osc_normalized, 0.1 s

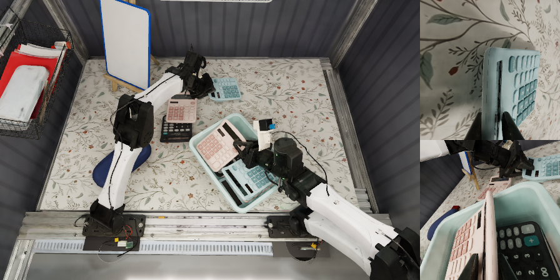R 232 -105 154, 64 69 -34, 48 -70 -52, 17. L 538 -12 38, 36 -50 -79, 18 -79 59, 18. Camera -126 -18 870, 46 1 -89, 1 -100 0

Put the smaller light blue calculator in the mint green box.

[-0.001, 0.000, 0.002, 0.000, 0.000, 0.000, -0.03, -0.002, 0.002, -0.001, 0.005, -0.002, 0.004, 1.00]
